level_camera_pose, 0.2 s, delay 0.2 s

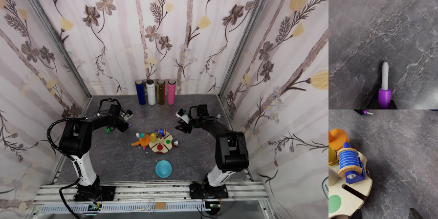R 94 751 497, -77 58 28, 38 7 92, 47. L -273 861 551, 25 91 34, 80 0 -60, 10. Camera 877, 0 77 64, 100 0 0
R523688374423558528538507592047 L432715388525591534580500440010

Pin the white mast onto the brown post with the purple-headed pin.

R536688378438571535563518575047 L433707385519593530586498449000
